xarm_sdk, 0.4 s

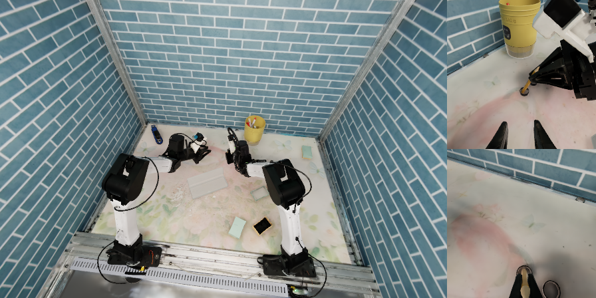R 526 -52 64, 78 40 -48, 46 -89 1, 6. L 480 62 117, 56 -75 -34, -80 -60 0, 26. Camera -122 -42 861, 64 2 -77, 5 -100 2
right.set_servo_cartesian([526.4, -51.8, 64.3, 178.6, -61.0, 28.5])
right.set_gripper_position(58)
left.set_servo_cartesian([479.7, 61.9, 117.4, -179.8, -70.2, -53.4])
left.set_gripper_position(237)

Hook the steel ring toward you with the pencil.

right.set_servo_cartesian([514.4, -47.0, 110.3, 180.1, -57.9, 29.1])
right.set_gripper_position(0)
left.set_servo_cartesian([477.1, 51.2, 104.3, -183.9, -68.8, -60.2])
left.set_gripper_position(239)
